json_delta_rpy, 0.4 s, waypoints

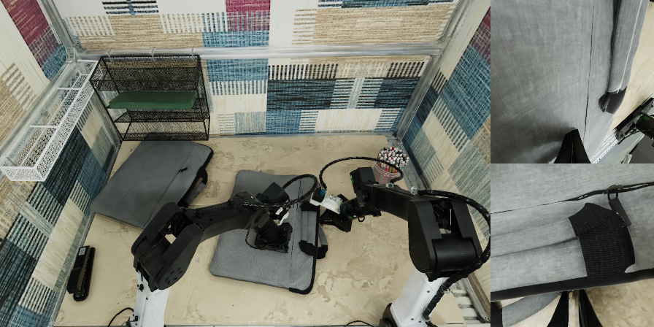R 343 -197 26, 18 55 -82, 93 -36 -4, 10. L 239 -63 45, -15 -50 -85, -20 -83 53, 0. Camera -124 40 876, 64 1 -77, -1 -100 -3

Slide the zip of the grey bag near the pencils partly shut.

{"right": {"position": {"x": 3.6, "y": 0.9, "z": 2.8}, "rotation": {"roll": 0.2, "pitch": -1.3, "yaw": 0.5}, "grip": 0.00}, "left": {"position": {"x": -2.9, "y": 7.6, "z": -6.9}, "rotation": {"roll": 1.9, "pitch": 0.9, "yaw": 0.7}}}
